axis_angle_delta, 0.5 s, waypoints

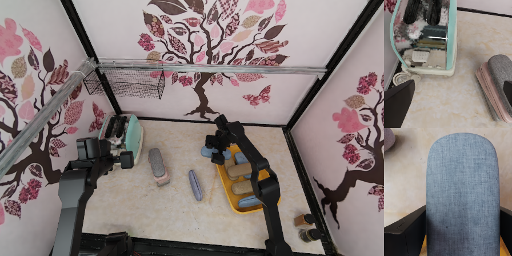R 442 -70 107, 7 29 -95, 99 -15 3, 58. L 285 353 291, 70 12 -70, 16 -99 0, 86. Camera -43 18 885, 64 4 -77, 6 -100 0

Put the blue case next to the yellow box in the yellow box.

right position: 0.4 -11.7 1.1; rotation: 0.09 -0.14 0.99 25.3; gripper: 4.2
left position: 0.0 0.0 0.0; gripper: 8.6
